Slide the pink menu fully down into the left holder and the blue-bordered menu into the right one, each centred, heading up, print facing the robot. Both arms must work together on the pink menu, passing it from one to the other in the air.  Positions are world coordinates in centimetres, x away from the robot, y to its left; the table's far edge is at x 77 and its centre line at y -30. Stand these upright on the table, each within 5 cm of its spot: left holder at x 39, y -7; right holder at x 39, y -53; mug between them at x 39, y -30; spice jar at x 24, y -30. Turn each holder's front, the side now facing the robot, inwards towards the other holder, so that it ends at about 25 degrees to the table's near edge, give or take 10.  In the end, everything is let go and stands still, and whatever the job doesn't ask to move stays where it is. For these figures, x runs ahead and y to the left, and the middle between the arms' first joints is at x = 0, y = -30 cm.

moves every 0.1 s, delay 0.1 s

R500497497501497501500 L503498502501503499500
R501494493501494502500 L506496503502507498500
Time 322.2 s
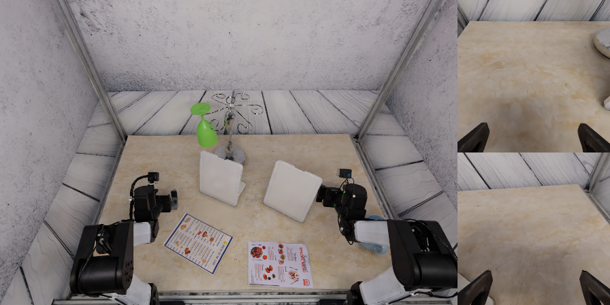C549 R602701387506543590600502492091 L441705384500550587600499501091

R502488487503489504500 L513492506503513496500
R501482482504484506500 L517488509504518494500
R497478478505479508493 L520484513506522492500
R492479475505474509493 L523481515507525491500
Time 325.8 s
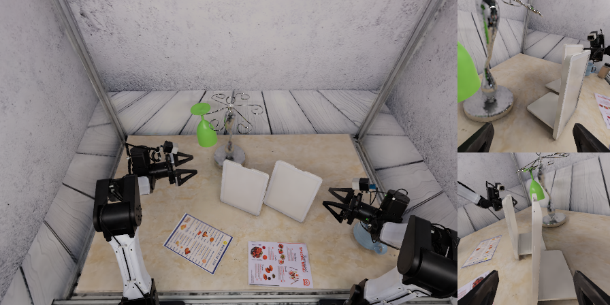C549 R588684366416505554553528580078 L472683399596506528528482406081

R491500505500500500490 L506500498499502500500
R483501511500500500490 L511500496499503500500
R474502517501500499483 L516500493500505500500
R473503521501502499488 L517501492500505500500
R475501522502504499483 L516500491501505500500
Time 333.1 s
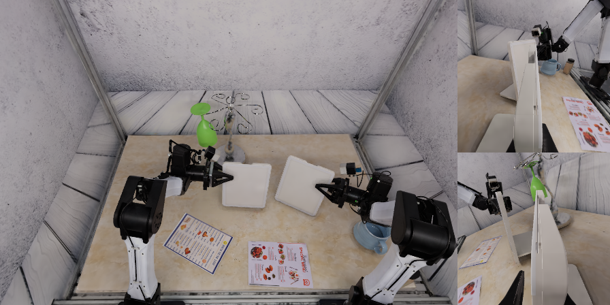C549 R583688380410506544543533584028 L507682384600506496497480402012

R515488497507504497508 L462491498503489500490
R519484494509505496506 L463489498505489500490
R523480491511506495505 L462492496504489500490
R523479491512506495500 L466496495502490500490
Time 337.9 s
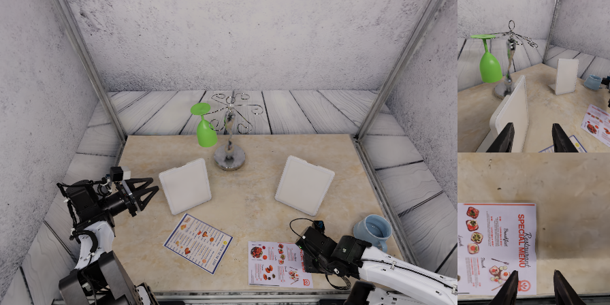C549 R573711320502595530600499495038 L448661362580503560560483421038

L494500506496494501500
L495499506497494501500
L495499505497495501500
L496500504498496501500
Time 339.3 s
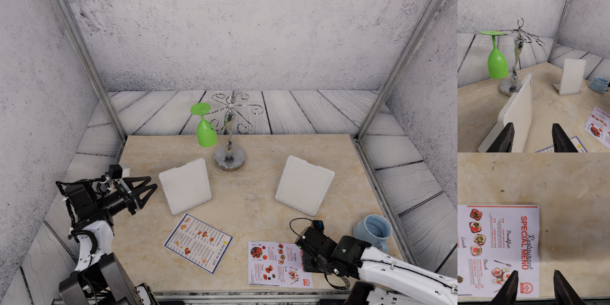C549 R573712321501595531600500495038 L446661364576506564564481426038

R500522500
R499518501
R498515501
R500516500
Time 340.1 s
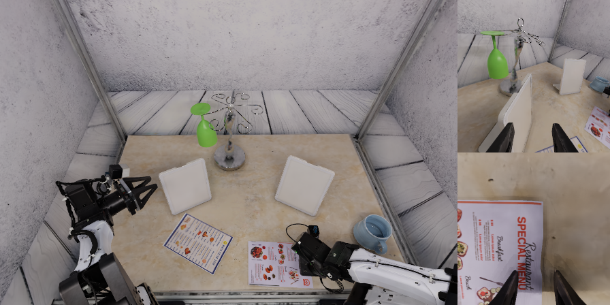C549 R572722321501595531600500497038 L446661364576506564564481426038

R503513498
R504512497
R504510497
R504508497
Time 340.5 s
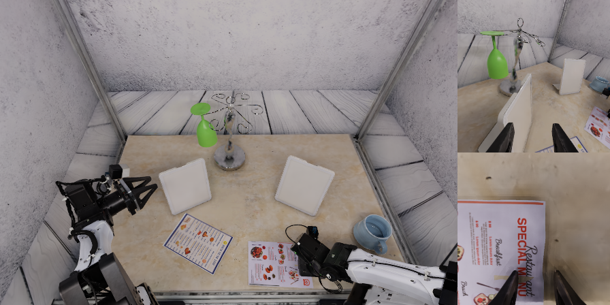C549 R572723322501595531600500497038 L446661364576506564564481426038

R504508497
R505508496
R505508496
R505508496
R505508496498499498463
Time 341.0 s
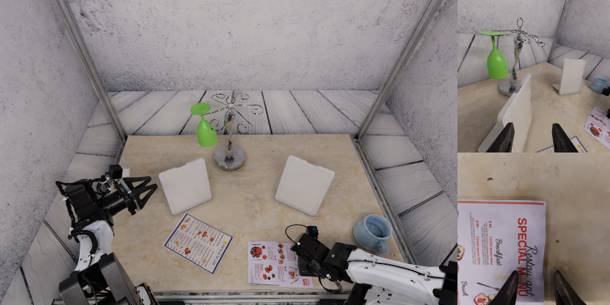C549 R572723322501595532600500497038 L446661363577506564564481425038

R505508496498499498463
R506508495497499497483
R507508493496500497493
R507507493497500497493
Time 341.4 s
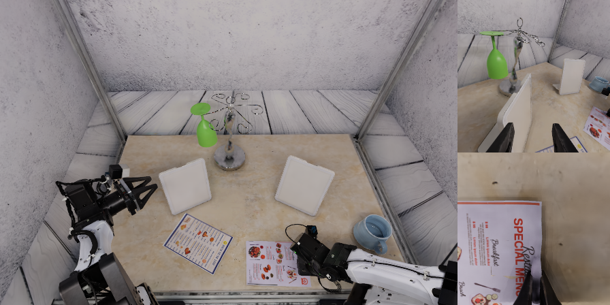C549 R571723323500594533600501497008 L446661363577506564564481425038

R506507494497500498493
R506507494497500498493
R507507494497500498493
R506507494497500498493
R506507494497500498493
R507507493497500498493
R506507494497500498493
R507507493497500498493
R507508493496500497493
R507507493497500498493
R505502494496500494493
R503496495497500491493
R499486498497500485493
R496476501498500482493
R496471504500499481493
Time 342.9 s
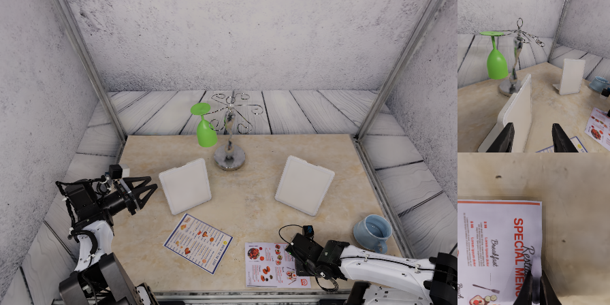C549 R569722322506595530600493500008 L446661363577506564564481425038

R498468507503498482493
R501470507504492482493
R502470508505487482493
R500470510505482483493
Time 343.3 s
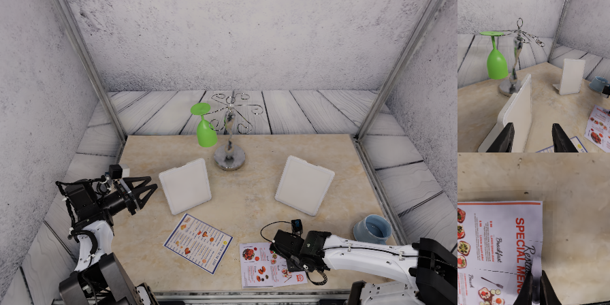C549 R564714324517593532598480506008 L446661363577506564564481425038

R498470511506479483493
R496470512506477483493
R495470512506476483493
R494469514506475483493
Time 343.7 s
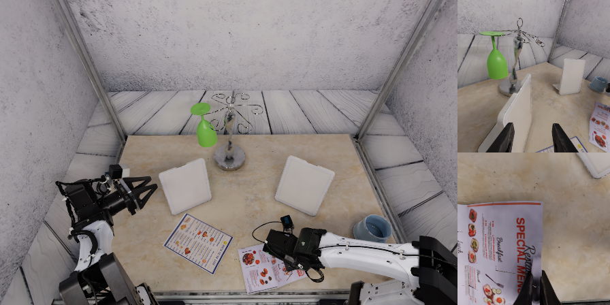C549 R560706326520590539592469524008 L446661363577506564564481425038

R493468514506475483493
R493468514507475483493
R492469514507475484493
R491468515507475484493 L510499497498503499500
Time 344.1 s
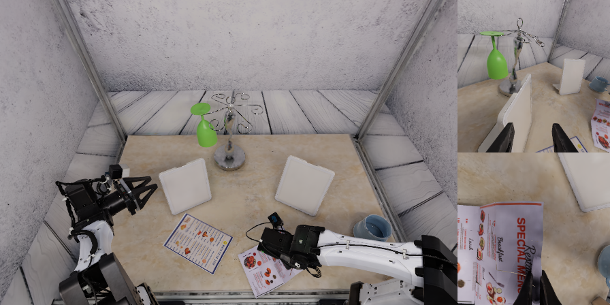C549 R556698329518586548580458544008 L446661363577506564564481425038

R489467516508475485493 L520497495497506499500
R486466517510475486493 L531496492494509498500
R484466518511475487493 L539495491492512497500
R482465519512475489493 L541498490489512496500
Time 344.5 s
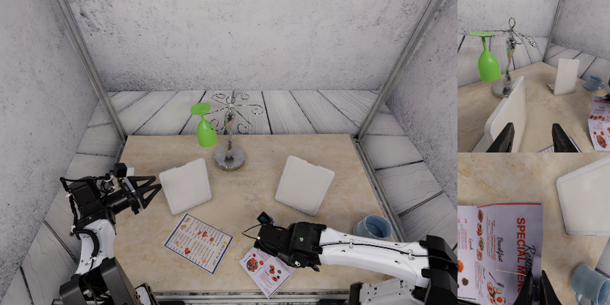C549 R552691333515581557562447559008 L452658362581506559559480422038

R479463521513475491493 L541500490488511496500
R476460522514474493493 L540501490487510496500
R475458522514474495493 L539500491486510497500
R474456522515475496493 L538500492486510497500
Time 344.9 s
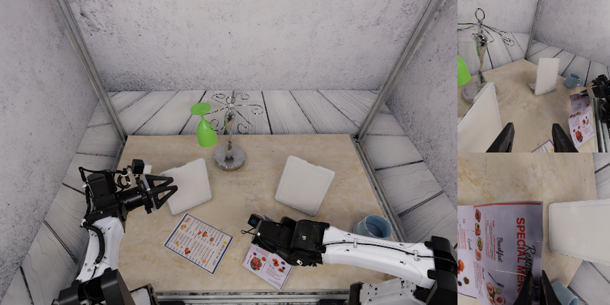C549 R546684337507575566539438567008 L465656359589507545546474415038

R473455523515475496493 L538500493485509497500
R472455524515476497493 L538499493486509497500
R471455526515476498493 L538498493487509497500
R469455526515476500493 L538497494488509498500
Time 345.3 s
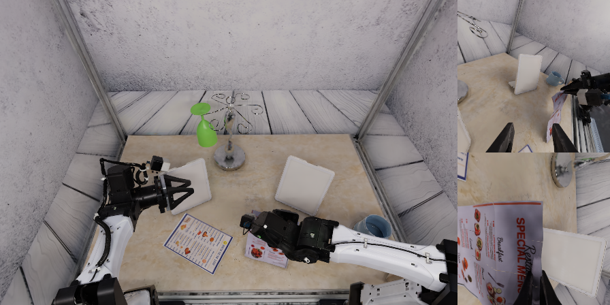C549 R539676342493568573518429568008 L479655355595509531532463413038

R466454526515475501493 L538497494488509498500
R463454525514475503493 L532498497489507498500
R464455523513476505493 L524498501491504499500
R468460519511480506493 L516499504493501499500
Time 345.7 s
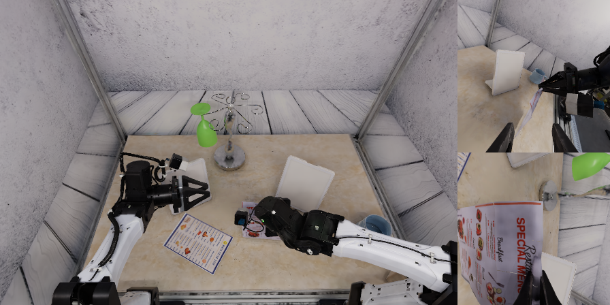C549 R532668349479562576500422563008 L490653351598509518520454413038

R471465516510482506493 L509500505495500500500
R474468514509485505493 L505502505497499500500
R477471513508487505493 L502504506498498501500
R479474512507489505493 L502504505
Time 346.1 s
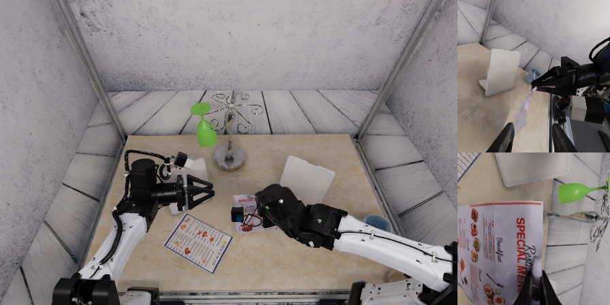C549 R526662353466557575490419557008 L493652351598508516518451415038

R482476511506491506493 L502505505
R485478509505494506493 L502504504
R486478509505495506493 L502504504
R487478509505495506493 L501502502
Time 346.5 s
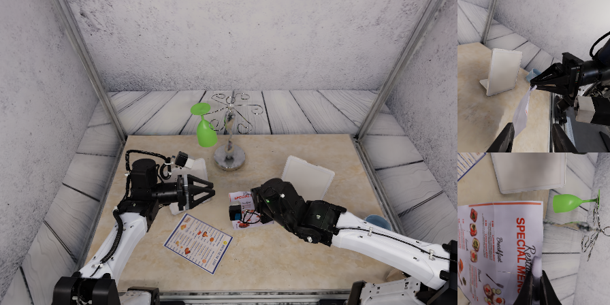C549 R523660355460555574486417554008 L493653352598509516519451415038

R487478510505495506493
R488478510505495506493
R489479508504496506493
R491480507504498506493
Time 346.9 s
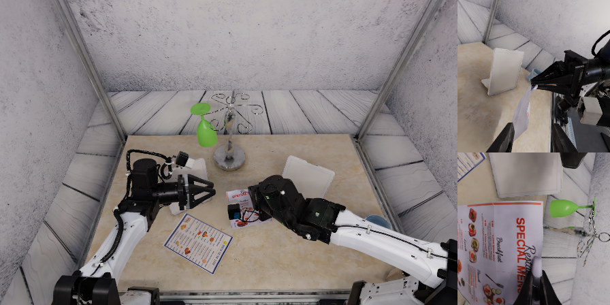C549 R521659356457554573484416552008 L494653353598510517520450415038

R493481506503499506493
R494482506503499506493
R494483506503499506493
R494483506503500505493
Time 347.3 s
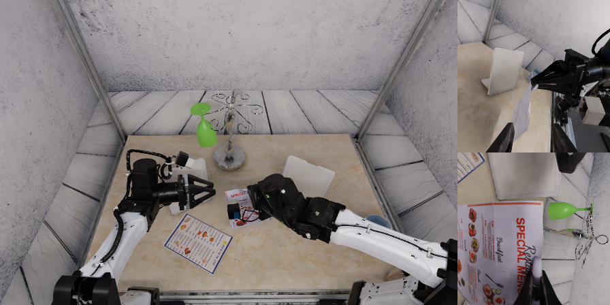C549 R520658356456553572483416551008 L494653353598510517520450416038

R495485505503500505493
R496490503502500504493
R499496501
hold
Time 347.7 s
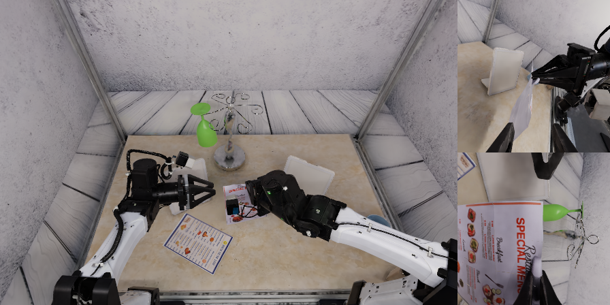C549 R519654358453549573487414549008 L494653353598510517520450416038

hold
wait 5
L508502502
L516504503
L523506506
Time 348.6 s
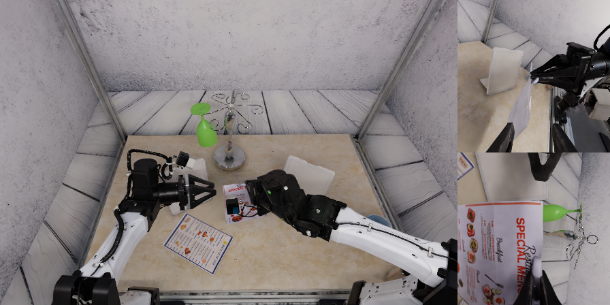C549 R518654358453549573487414549008 L495653352598510516519450416038

L524508509
L515509510499496500500
L513509510499496500500
R499501498 L513509507499497500500
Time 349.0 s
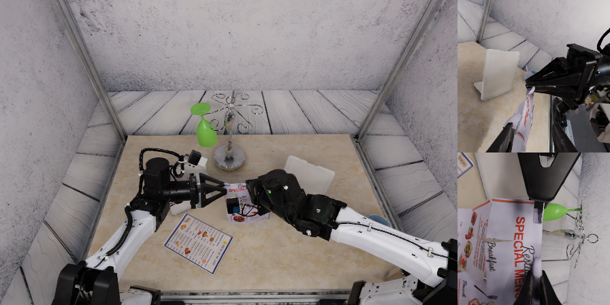C549 R519654358453549574488414549008 L502653354598509515518450415038

R499501498 L516510505
R498500499 L512509502
R498498500 L511508500
R498497501 L511507498
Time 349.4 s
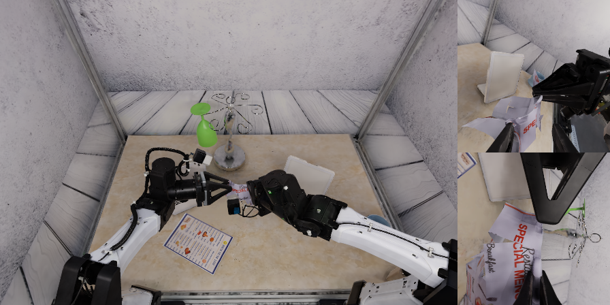C549 R520655358454550573487414550008 L505654356598510518521450416038

R498497501 L512507497
R498497501 L511507496
R498498501 L512506495500503499500
R498498501 L513504494500503499500
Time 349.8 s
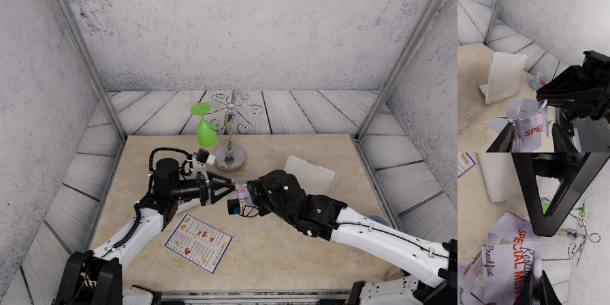C549 R520655358454550573487414550008 L507655358597510520523450417038

R498499501 L511504494500504499500
R500500500 L508503493500504499500
R502503501 L505502492501504499500
R502503501 L505501492501504499500
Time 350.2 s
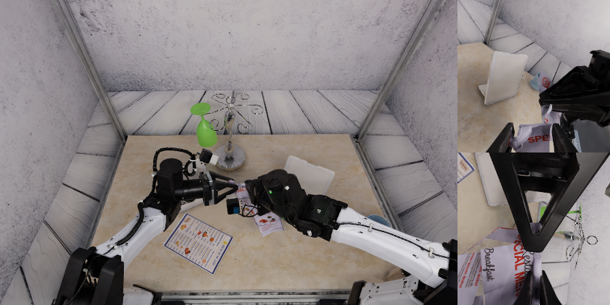C549 R518654358451548573488414549008 L509656358597511521523449417038

R502503501 L505502493501504499500
R502503501 L505502493501504499500
R502503501 L504502493501504499500
R502503501 L502502493501503499462
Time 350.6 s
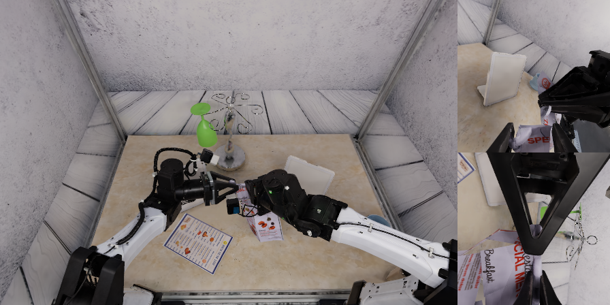C549 R518654357451548573488414549008 L510655358597510520522449417038

R502503501 L501502494500503500462
R502502501 L501502495499502500465
R502501502 L501501496499502500465
R502501501 L501501496499502500465
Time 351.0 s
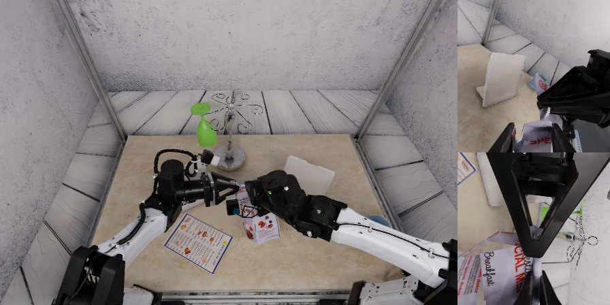C549 R518654357451549573488414549008 L510656357598509519522450416036

R501501501 L500501496
R501501502 L500501496
R501501502 L500501497
R501500502 L500501497
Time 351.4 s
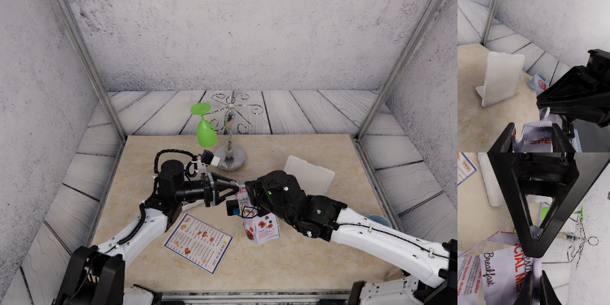C549 R518654357452549572487414550008 L510656357598509519521450416036

R501500502 L500500497
R501500502 L500500497
R501500502 L500500498
R501500502 L500500498
R501500502 L499501499
R501500502 L498502501
R501499502 L496502502500501500514
R501499502 L494503503500501500512
R502499502 L488502502500501500511
R501499502 L482502505
L479501505
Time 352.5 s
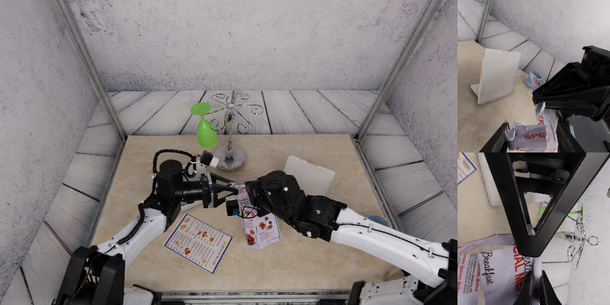C549 R518654357452549573487414549008 L509656355598509515517448416047

L478499505502497501500
L477496505503496501500
R497501497 L475494505504495501500
R495501495498497500493 L476495506504494501500
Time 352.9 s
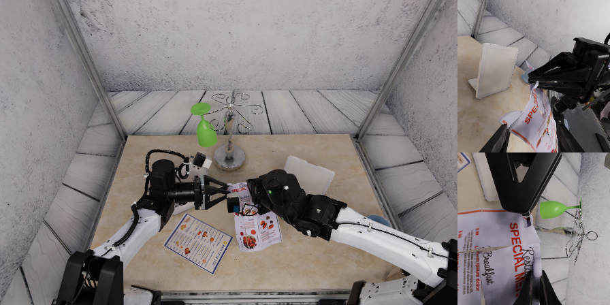C549 R520654359455548575488413549008 L504656353599509510514446417047

R495501494498496500493 L477497508503492501500
R495500494499496500493 L480500512503491502500
R496498494499497501493 L482502516502490503500
R497498495 L483503517501489503500
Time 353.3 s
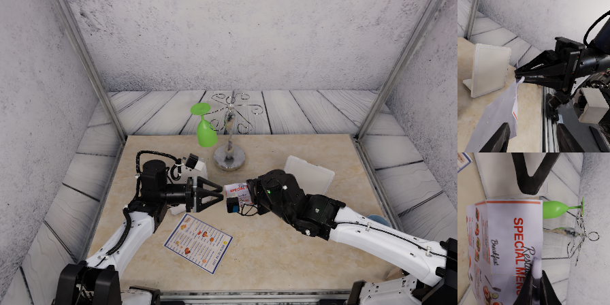C549 R519655359455549575488414549008 L499654349600507506509448415047

R499498496 L484502518502488503500
R500498497 L483499518503488503500
R500498498 L483499518503488503500
R501498498 L485500519503488503500
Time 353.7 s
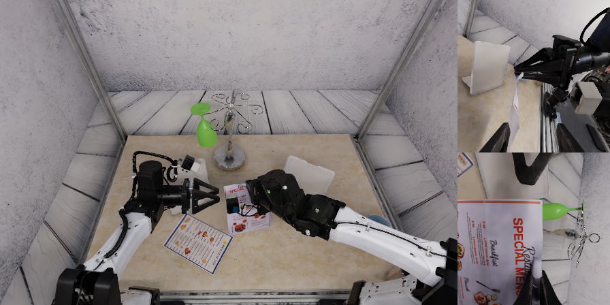C549 R519655359454549574488414550008 L497654348600507506509447416047

R501498498 L488500520503488504500
R501497499 L490500521504488504500
R501497499 L491500522504488504500
R501497499 L491498523504488504500
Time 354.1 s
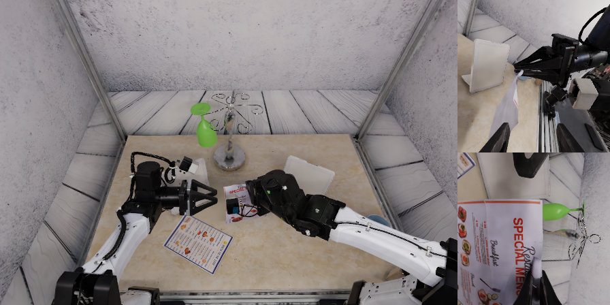C549 R519655358454550573487414550008 L496655347600507506508446416047

R500497500 L491498523504488504500
L492498522504488503500
L495501518502490503500
L497503514501492503500
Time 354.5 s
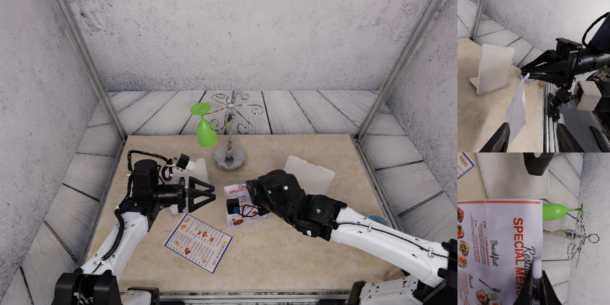C549 R519655358453549574488414550008 L494654350599507510513449415047

L498503510500494502500
L499502507500496501500
L499501504
L500501502
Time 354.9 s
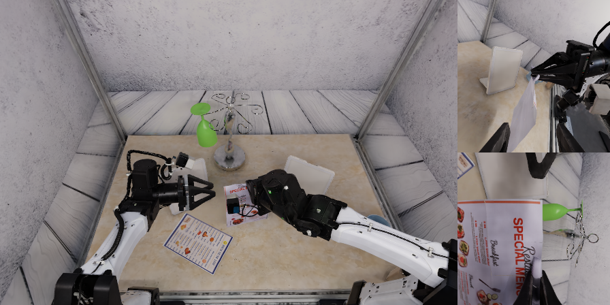C549 R519654358453549574488414549008 L493654353598509516519450416047

hold
hold
L500502499
L500502499
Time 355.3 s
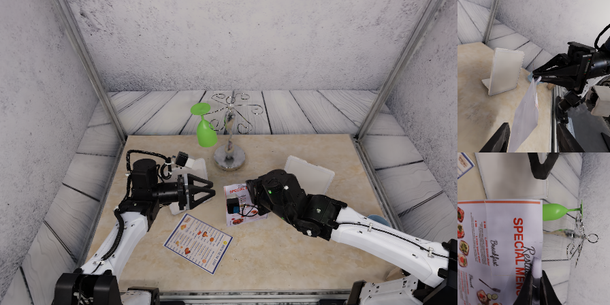C549 R519654358453549574488414549008 L493654353598509517520450415047

L500502499
L500502499
L500502498
L500501498
L500501498
L500501498
L500501498
L500501498
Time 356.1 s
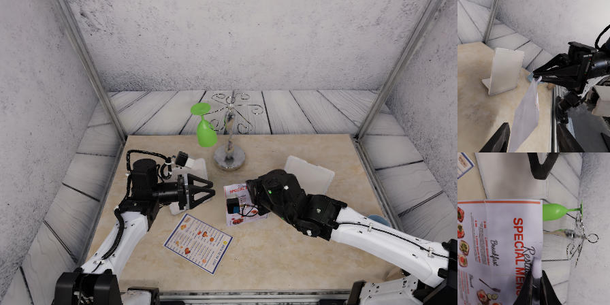C549 R519654358453549574488414549008 L493654353598509517519450416047

L500502499
L500501499
hold
hold
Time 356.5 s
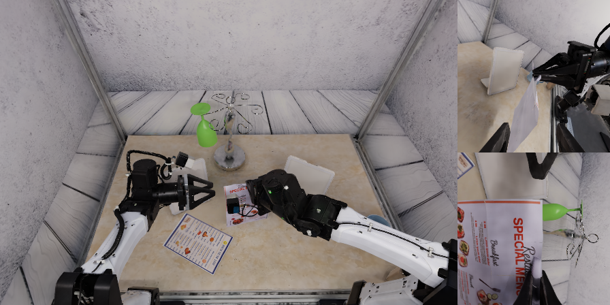C549 R519654358453549574488414549008 L493654353598509517519450416047

hold
L507500501
L513500501
L518500503
L521499505
L519499508
